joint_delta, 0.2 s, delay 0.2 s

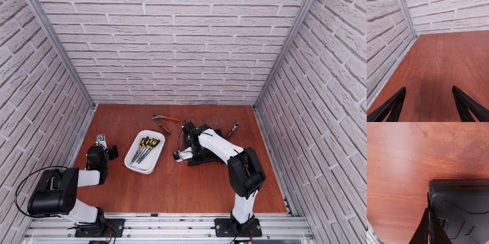R joints 31 106 82 -65 0 -68, 293 -128 77, -1 0 -100, 99 15 -1, 0. L joints 5 89 21 43 -14 5, 375 369 69, 85 30 -42, 25 -95 -17, 85. Camera -104 -48 901, 62 -1 -79, 0 -100 2

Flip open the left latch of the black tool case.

R500500503497504499500
